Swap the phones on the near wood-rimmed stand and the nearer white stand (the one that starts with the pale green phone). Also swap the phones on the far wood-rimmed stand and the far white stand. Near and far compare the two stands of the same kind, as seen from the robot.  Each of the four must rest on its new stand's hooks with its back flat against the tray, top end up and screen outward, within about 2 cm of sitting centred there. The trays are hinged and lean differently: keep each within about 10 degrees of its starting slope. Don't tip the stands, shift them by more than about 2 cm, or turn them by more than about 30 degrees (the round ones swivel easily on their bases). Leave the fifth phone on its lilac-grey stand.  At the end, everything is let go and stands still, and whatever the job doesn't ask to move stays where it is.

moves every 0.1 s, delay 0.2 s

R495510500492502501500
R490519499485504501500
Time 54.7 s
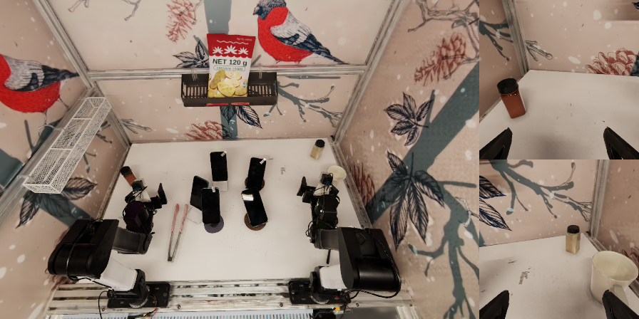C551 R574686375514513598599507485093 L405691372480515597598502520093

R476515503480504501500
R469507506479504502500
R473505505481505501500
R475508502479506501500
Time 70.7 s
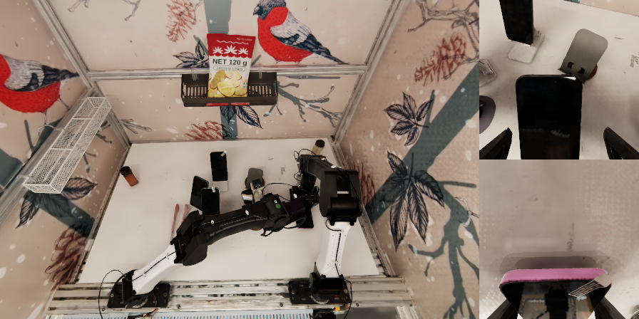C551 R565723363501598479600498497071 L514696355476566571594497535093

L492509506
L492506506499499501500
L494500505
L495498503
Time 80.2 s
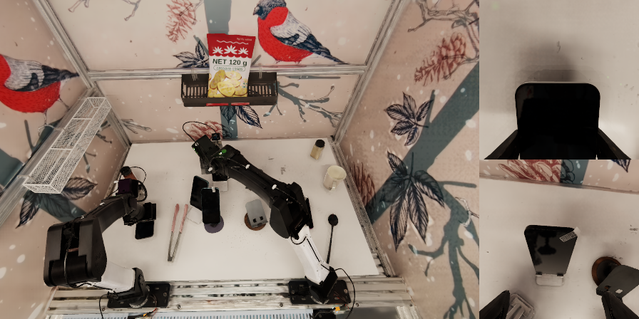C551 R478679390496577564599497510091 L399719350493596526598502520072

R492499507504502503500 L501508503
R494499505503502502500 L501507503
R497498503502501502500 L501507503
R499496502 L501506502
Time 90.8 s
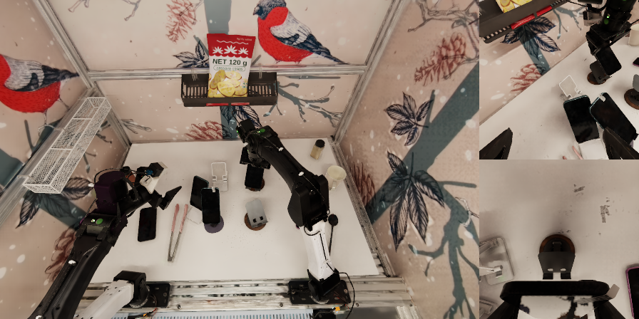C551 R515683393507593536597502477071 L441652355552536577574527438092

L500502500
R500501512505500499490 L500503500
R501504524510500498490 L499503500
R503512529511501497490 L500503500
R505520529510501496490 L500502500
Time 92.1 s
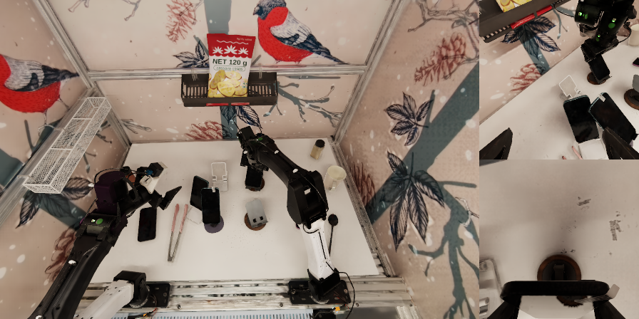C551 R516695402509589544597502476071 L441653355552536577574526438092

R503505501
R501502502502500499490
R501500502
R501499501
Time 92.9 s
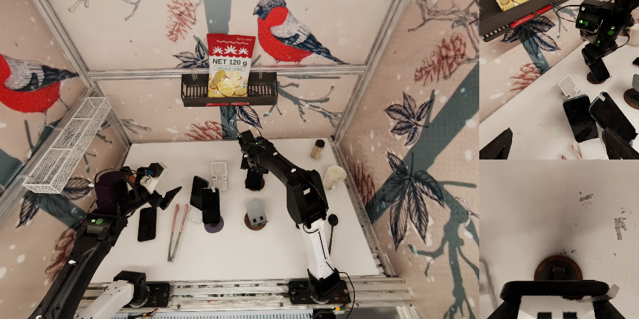C551 R516700401509590543597501476071 L441653355552536577574526438092

R503499500
R503499500
R502499499
R502499499
R503499500
R503499500
R502499500
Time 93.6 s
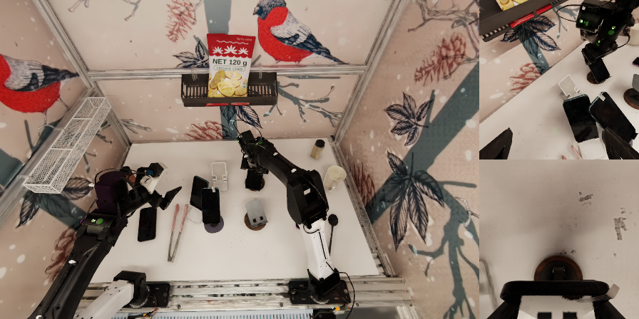C551 R516700401509589544597502476071 L441653355552536577574526438092

hold
R502499500
R502499500
R502499500
R502499500
R502499500500501499522
R502499500500500499522
R500499499500500500517
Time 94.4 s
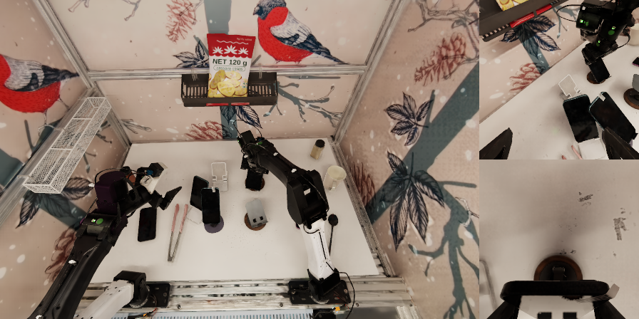C551 R517700401510589544597501476075 L441653355552536577574526438092

R497500498
R496500498
R496499499
R497494494498500502500
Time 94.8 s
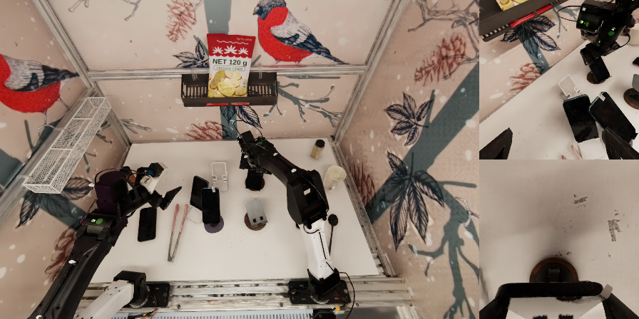C551 R518700401512589545597499475091 L441653355552536577574526438092

R497488489
R493474485499498502500
R486460483501496504500
R473456483502490507460
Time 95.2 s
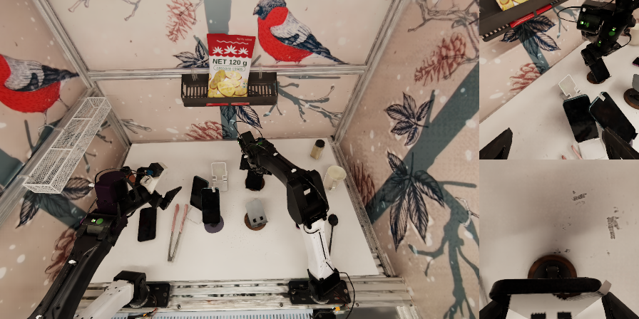C551 R519700399513590542597497476091 L441653355552536577574526438092

R461457484504485510460
R464469487503485509462
R461475486502483510482
R459477487502480511491
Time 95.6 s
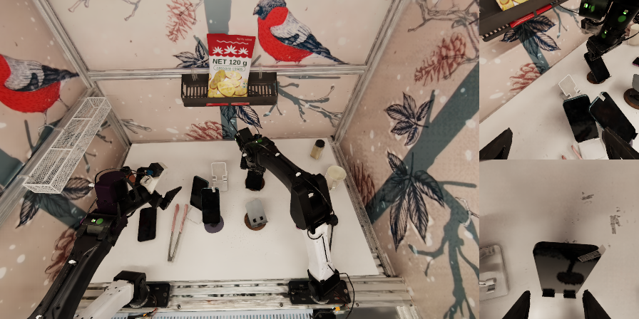C551 R510688394502589545599505487040 L441653355552536577574526438092

R465481490503483509500
R462478489504481511500
R458478488505479512500
R453479486505476513500
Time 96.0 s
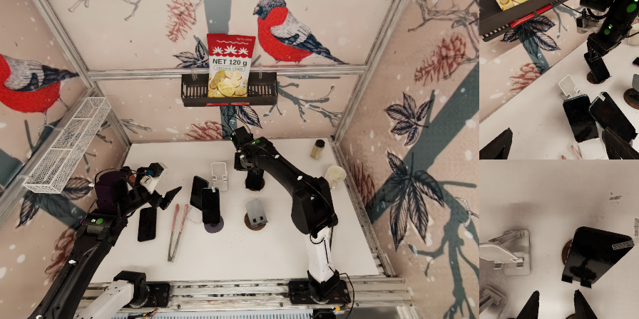C551 R501684390488588545599512503035 L441653355552536577574526438092

R449479486505474515500
R449480487505474515500
R450481489505474516500
R450482489505473516500
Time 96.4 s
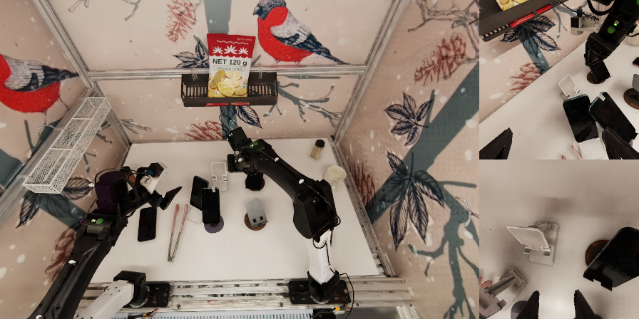C551 R491681387471585543595521522035 L441653355552536577574526438092

R449482489505473516500
R448483488505473516500
R446484488505472516500
R445484488505472516500
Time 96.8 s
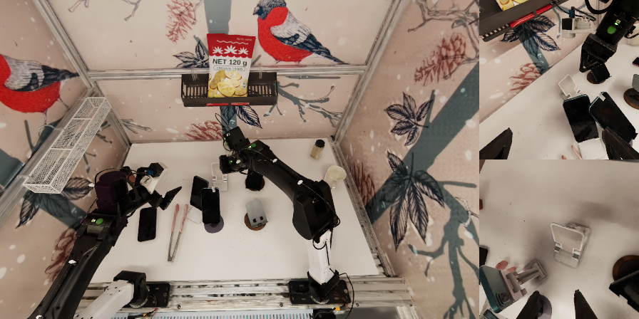C551 R478677383450579536583532546035 L441653355552536577574526438092

R447485489505474515500
R458489490504479512500
R463490490503482511500
R467490492503484510500
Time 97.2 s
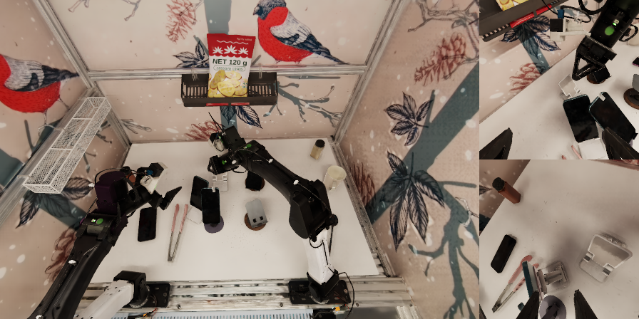C551 R468674380437572527569538561035 L441653355552536577574526438092

R468491493503485509500
R472493494503487508500
R475495494502488507500
R477495495502490507500
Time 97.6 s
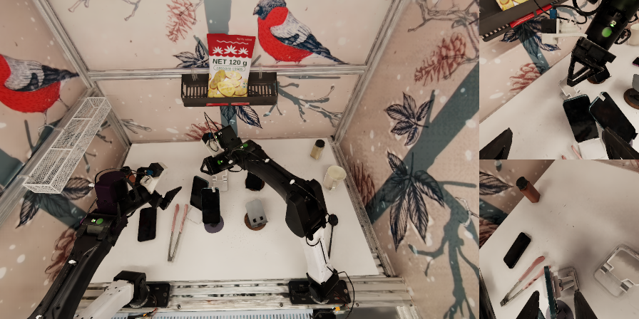C551 R462672378430568521560540569035 L441653355552536577574526438092

R477495495502490507500
R477496495502490507500
R480497496502492506500
R480497497502492506500
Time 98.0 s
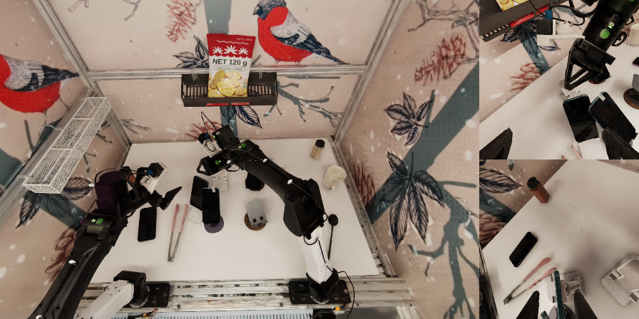C551 R459671377427566517554542573035 L441653355552536577574526438092

R481497497501493506500
R482498498501493505500
R484498498501494504500
R486498498501495504500
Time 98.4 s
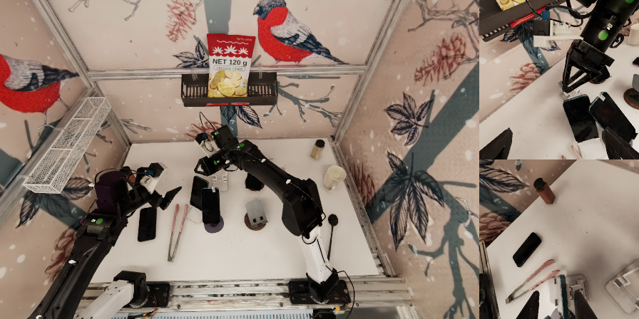C551 R457671377425564515551542575035 L441653355552536577574526438092

R487499497500495504500
R488500497500496503500
R488500497500496503500
R490500498500497503500
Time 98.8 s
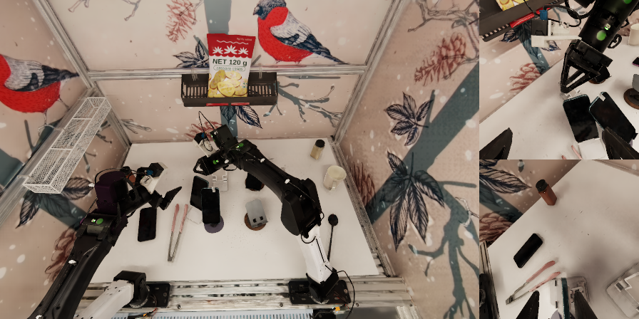C551 R456670377424563514550542576035 L441653355552536577574526438092

R493500499501497502500
R496498501
R498498501
hold
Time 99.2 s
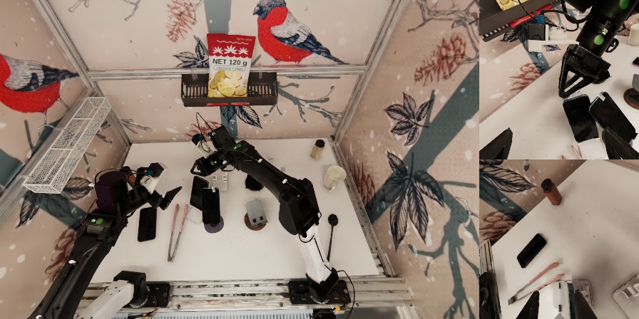C551 R454671376423562512547543577035 L441653355552536577574526438092

hold
hold
hold
R503508498497499498500
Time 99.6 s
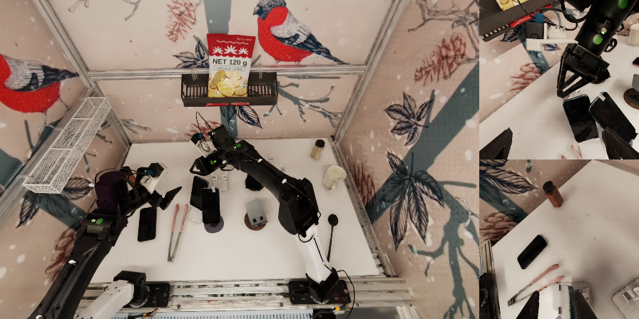C551 R454670376422561512546543578035 L441653355552536577574526438092

R506515497494497497500
R508523497492495495500
R511530499490495494500
R511530496490495492500
R512527495491497492500
R510518494493498494500
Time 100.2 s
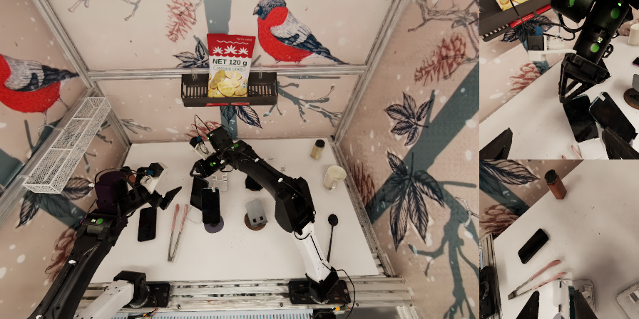C551 R454678375425566503543546578035 L441653355552536577574526438092

R509514492494498495500
R507512493495498495500
R506513494495498495500
R506514494495499495500
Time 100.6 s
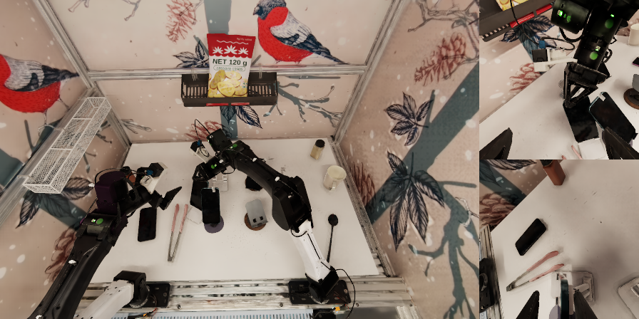C551 R455681374427568499543547577035 L441653355552536577574526438092

R507512495496499495500
R506512494496499496500
R504513494496499495500
R504512494496499496500
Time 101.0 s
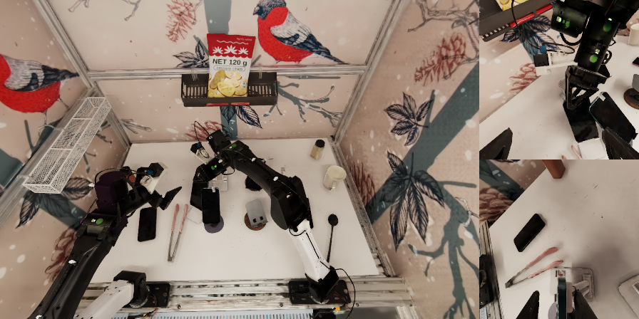C551 R455683373429570497543547577035 L441653355552536577574526438092

R504511494496499496500
R504508495497500497500
R504506495497500497500
R504506496497500497500
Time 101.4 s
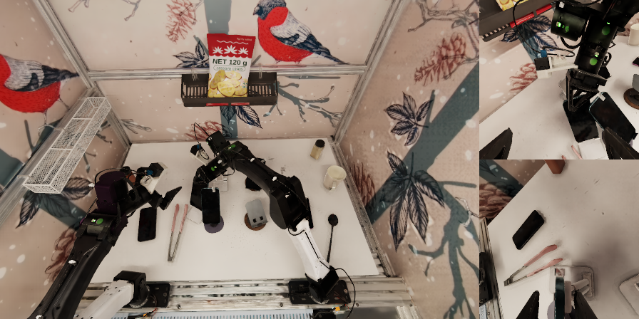C551 R455685373430571496543547577035 L441653355552536577574526438092

R504506496497500497500
R503505497498500498500
R502503498
R501502499
